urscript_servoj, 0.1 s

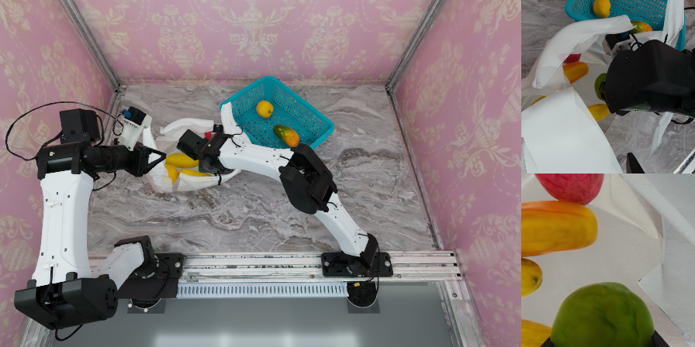R joints 60 133 111 -50 23 58, 313 113 69, 47 5 -88, -2 -100 -7, 57. L joints 11 56 64 -67 39 28, 228 239 260, 51 -54 -67, -54 -81 25, 26. Camera -164 -15 872, 48 -1 -88, -1 -100 1
servoj([1.0474, 2.3134, 1.9433, -0.8803, 0.4027, 1.0207]) # right
rq_move(99) # right
servoj([0.1902, 0.9776, 1.1117, -1.1729, 0.6843, 0.4858]) # left
rq_move(184) # left

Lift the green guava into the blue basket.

servoj([1.0635, 2.2165, 1.9739, -0.9553, 0.4086, 1.0181]) # right
rq_move(113) # right
rq_move(206) # left
